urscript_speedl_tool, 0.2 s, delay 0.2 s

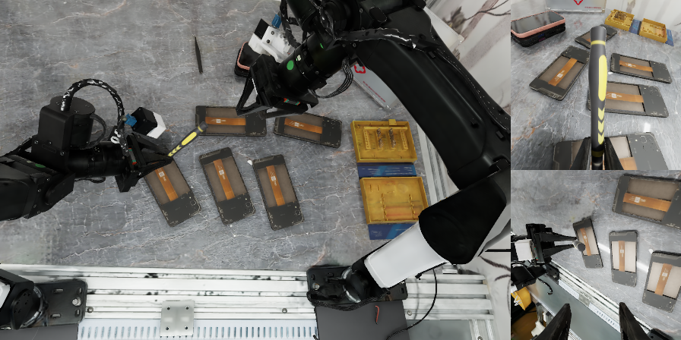R 74 490 287, -51 85 -14, 82 53 21, 43. L -77 628 252, 82 50 30, 41 -14 -90, 12. Camera 707, 14 93 35, 99 -15 0

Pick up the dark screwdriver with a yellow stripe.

speedl(in_tool([0.000, 0.000, 0.000, 0.00, 0.00, 0.00]), a=5) # right
rq_move(141) # right
speedl(in_tool([0.016, 0.002, 0.033, -0.05, 0.15, 0.08]), a=5) # left
rq_move(255) # left
